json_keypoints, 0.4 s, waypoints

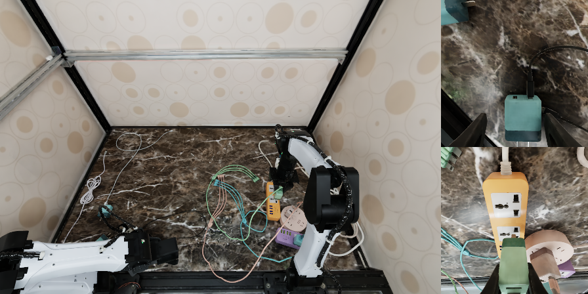R 305 -295 96, -23 3 -97, -13 -99 0, 26. L 99 211 36, 29 32 -90, 69 -72 -3, 62. Camera -60 -58 798, 64 -1 -77, -1 -100 0
{"right": {"points": [332.6, -299.1, 212.4, 307.8, -272.3, 95.8, 301.9, -317.5, 95.6]}, "left": {"points": [65.2, 173.2, 144.5, 127.9, 182.0, 34.6, 71.0, 241.0, 37.5]}}

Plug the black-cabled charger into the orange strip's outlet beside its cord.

{"right": {"points": [330.1, -299.4, 204.4, 302.0, -286.9, 88.0, 299.6, -306.8, 88.1]}, "left": {"points": [67.1, 167.5, 128.1, 130.7, 173.3, 18.6, 74.1, 232.1, 19.3]}}
